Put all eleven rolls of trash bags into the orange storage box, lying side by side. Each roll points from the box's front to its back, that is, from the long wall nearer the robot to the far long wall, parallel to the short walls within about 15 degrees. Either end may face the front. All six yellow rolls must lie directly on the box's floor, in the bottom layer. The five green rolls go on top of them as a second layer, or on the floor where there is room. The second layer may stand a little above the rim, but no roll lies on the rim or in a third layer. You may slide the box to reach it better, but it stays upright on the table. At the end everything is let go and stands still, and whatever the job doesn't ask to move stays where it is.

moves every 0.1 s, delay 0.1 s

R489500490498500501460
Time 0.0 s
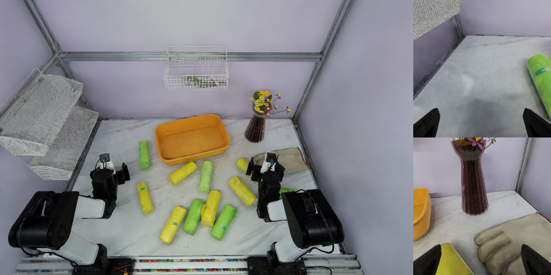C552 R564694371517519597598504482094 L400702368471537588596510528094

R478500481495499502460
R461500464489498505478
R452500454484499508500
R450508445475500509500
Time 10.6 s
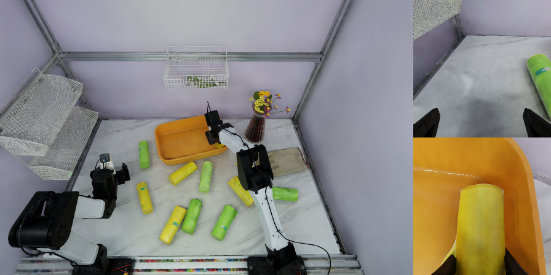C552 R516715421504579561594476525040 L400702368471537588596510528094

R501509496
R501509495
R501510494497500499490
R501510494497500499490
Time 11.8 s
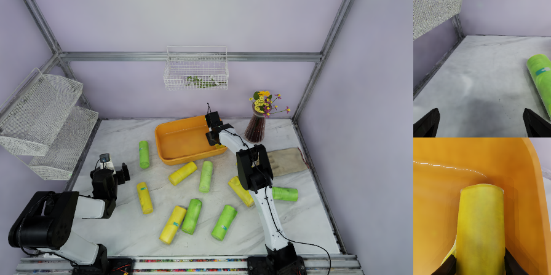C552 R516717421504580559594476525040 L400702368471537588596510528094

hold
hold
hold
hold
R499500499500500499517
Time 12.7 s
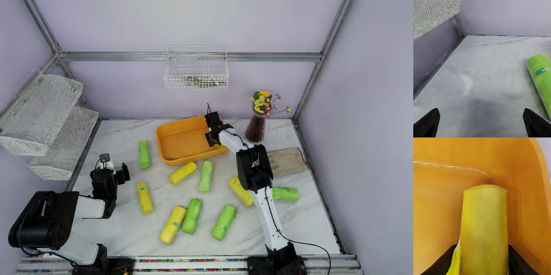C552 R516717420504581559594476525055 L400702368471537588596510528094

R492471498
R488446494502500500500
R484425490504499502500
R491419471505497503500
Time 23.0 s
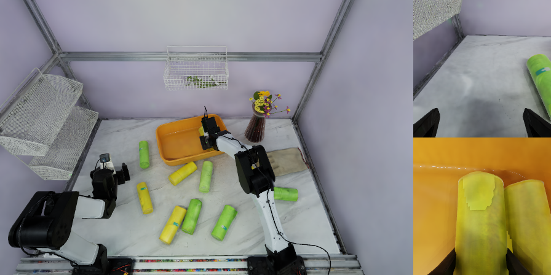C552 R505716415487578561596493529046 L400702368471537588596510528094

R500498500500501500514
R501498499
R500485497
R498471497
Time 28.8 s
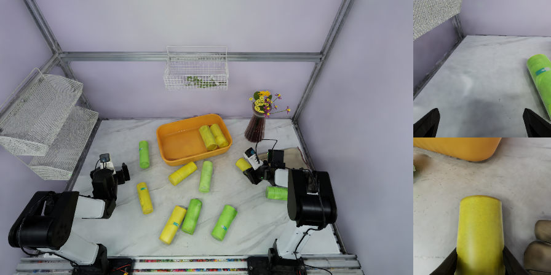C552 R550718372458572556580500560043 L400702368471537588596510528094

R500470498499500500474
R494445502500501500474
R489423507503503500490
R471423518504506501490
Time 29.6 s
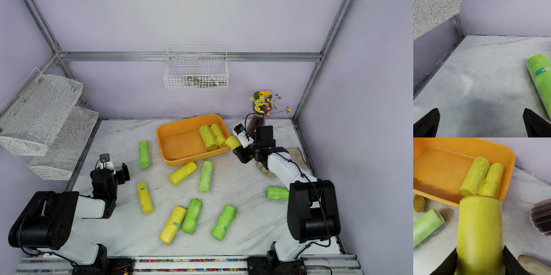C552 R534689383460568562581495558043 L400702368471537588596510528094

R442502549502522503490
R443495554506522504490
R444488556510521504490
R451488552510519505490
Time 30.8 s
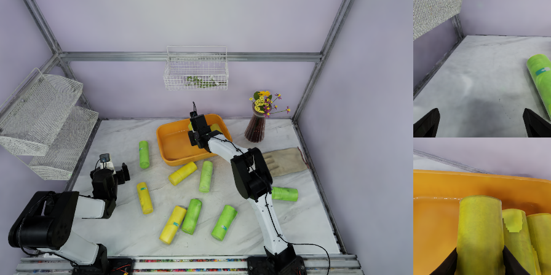C552 R490704415480568571594494533043 L400702368471537588596510528094

R501522502497504499490
R503515504499503499490
R504513505499503499490
R508512506500503500490
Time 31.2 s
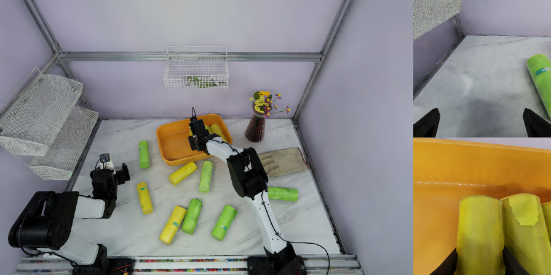C552 R491714414483572567595493532043 L400702368471537588596510528094

R510511507500503500490
R508506507501503501490
R507504506502503501490
R505503506
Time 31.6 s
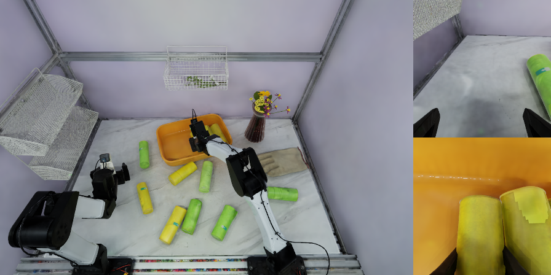C552 R492716414484573566595493531043 L400702368471537588596510528094

R503502505
R503503504
R503503504
R504503503
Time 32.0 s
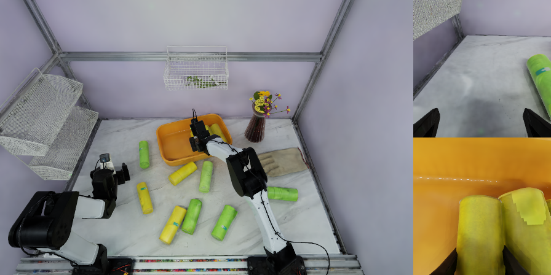C552 R492716415484573567595493531043 L400702368471537588596510528094

R504503502
R504503501
R503502501
R503502500
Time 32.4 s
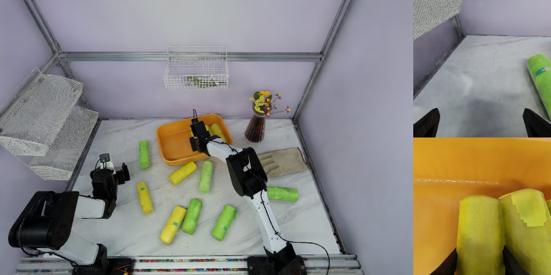C552 R492717415483572568595493530043 L400702368471537588596510528094

R503502500
R502502500
R502502499
R502502499
R501501499
hold
R501501499499500499516 L503485500
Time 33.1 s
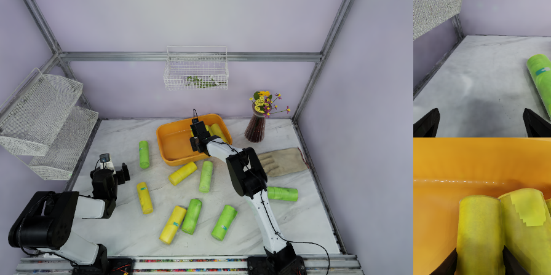C552 R492717415484571568595493529043 L400702368471537588596510528094

R501501499499500499516 L505470500
R501499499499500499514 L528458499500506500500
R501498499 L549455498499511500500
R500484499 L569476492494523501500
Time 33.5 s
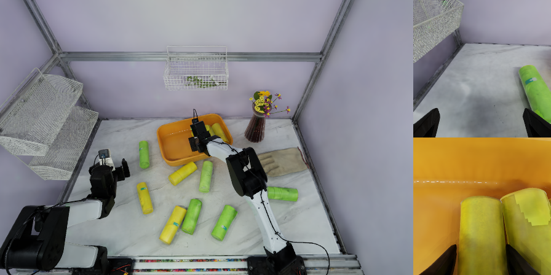C552 R492717415484571568595493529057 L405691369475533591597509524094

R499471499 L574497487489531503500
R501444496 L573510486487539504474
R502420493500501501500 L576510488488544504474
R517408480500502502500 L582503489491549503485
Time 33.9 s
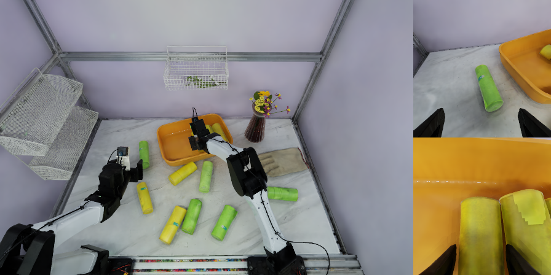C552 R493713415487575565595492529057 L430688366507541591599511487069

R530400468500503503500 L588498488493551502500
R546414454499504504500 L588500487494548502500
R555437446497505503500 L583504486494544502500
R560468440494505502500 L569512488493534502500
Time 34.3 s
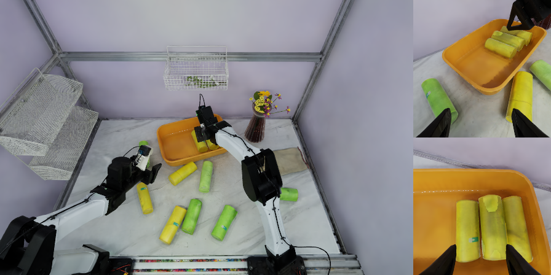C552 R504690407489574566597493523058 L452687364542546578585510448068

R558484440493504503500 L555516492492525502500
R556489441494503504500 L536519496493515502500
R554485443496503505500 L523520499494509502500
R552480444498502506500 L511513500496505502500
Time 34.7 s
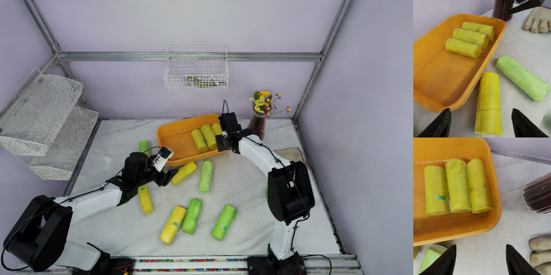C552 R528688389498580560599493514058 L468693362558552562570507429068

R550480444498501506500 L507504501498503501500
R546483447498499505500 L506497501
R541488450498497504500 L506496501
R531491456498495503500 L505497500
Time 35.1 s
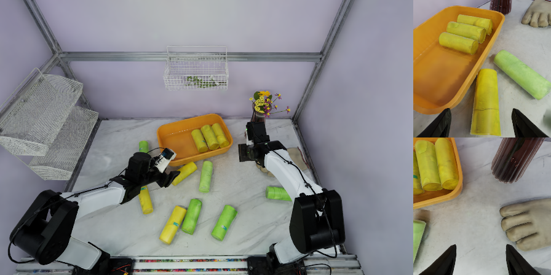C552 R551684371501582558600497503058 L469696363558555560569506428068

R523493460498494503500 L505498500
R513493469498492503500 L504498500
R507494474499492503500 L503500499
R497494483500492503500 L501502499
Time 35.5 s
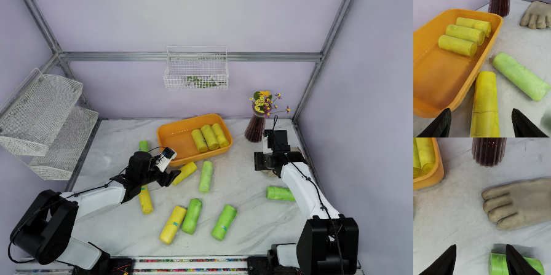C552 R562684362502583556600497500058 L470695363559554560568506427068

R491494488500492503500 L500502499
R488493492501492503500
R488492494501493503500
R489492494502493503500
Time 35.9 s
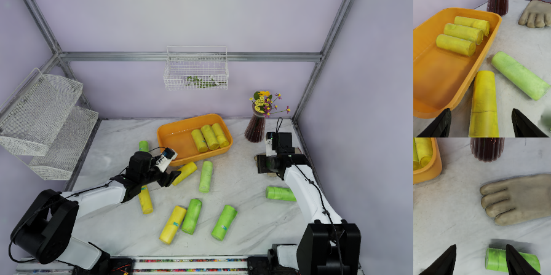C552 R563684360501584554600498502058 L470695362559555559568506427068

R489492494502494503500
R491492496502495502500
R493496497501497501500
R496500498
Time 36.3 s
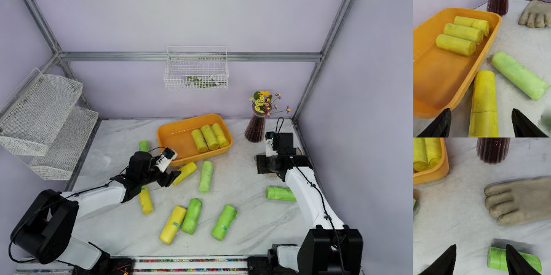C552 R561682359497583556600500506058 L470695362559555559568506427068

R498501499
hold
hold
L504513502498500500500
L509527504496501501500
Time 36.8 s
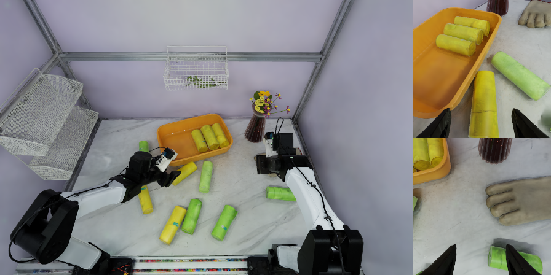C552 R560683358496583556600500507058 L470696362559555559568506427068

L514542507493501503500
L517546510492501503500
L516537513494501502500
L514529515496500501500
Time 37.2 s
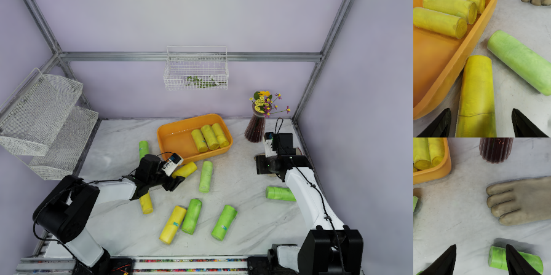C552 R560683358496583555600500507058 L474711363557565550565501424068

L511520513
L510516511
L506508507
L504502505502498498500
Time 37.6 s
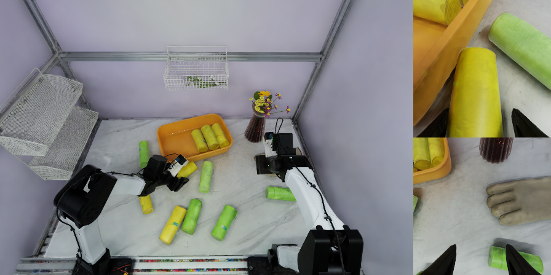C552 R560683358496583555600500507058 L477720366556568547565499424068

L503496505502498498500
L502496504502498498500
L501497504
L501498503
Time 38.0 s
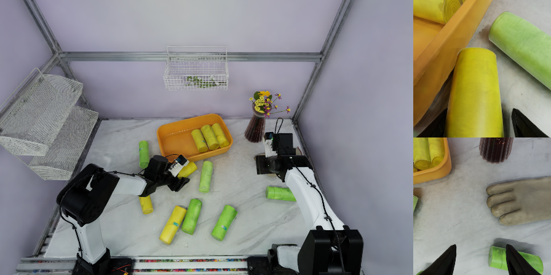C552 R560683358496583556600500507058 L477720366557567548565499424068

L501499503
L500500502
hold
L499502500
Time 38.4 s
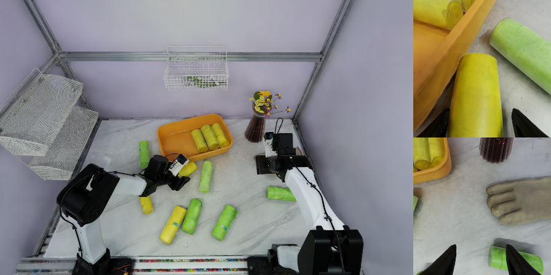C552 R560683358496583556600500507058 L478719367557565549566499425068

L499502500
hold
hold
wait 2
L500501499500500500465
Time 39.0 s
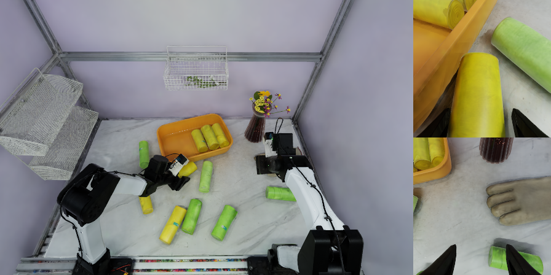C552 R560683358496583556600500507058 L478719367557566550566499425068

L500501499500500500465
L500501499500501500481
L499501499499500500490
L499485496499500500474
